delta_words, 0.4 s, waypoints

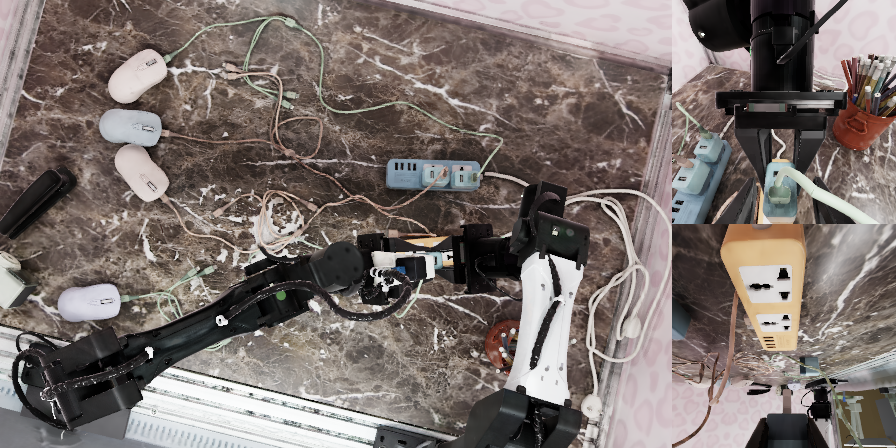R 164 1040 -13, -67 74 -4, 6 0 -100, 26. L 138 988 -19, 92 39 7, 8 0 -100, 41. Camera 1169, 1 100 4, 100 -1 0

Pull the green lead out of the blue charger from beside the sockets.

R right 0 tipaway 0 close 26 L down 3 away 2 ccw 1 tipleft 1 close 1
